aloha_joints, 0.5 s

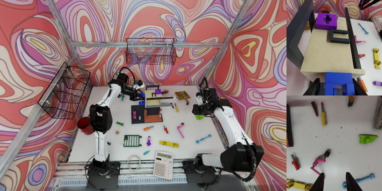R joints -3 77 72 -61 -4 -2, 302 -313 197, 39 5 -92, -1 -100 -6, 32. L joints -13 122 115 -61 58 57, 422 54 227, -1 -87 -49, -99 -6 14, 44. Camera -123 65 890, 64 -2 -77, -2 -100 1
[-0.234, 2.125, 2.000, -1.071, 1.011, 0.990, 0.48, -0.057, 1.345, 1.255, -1.069, -0.062, -0.041, 0.35]

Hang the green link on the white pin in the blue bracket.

[-0.232, 2.105, 1.989, -1.066, 1.011, 0.986, 0.49, -0.057, 1.345, 1.255, -1.069, -0.062, -0.041, 0.35]
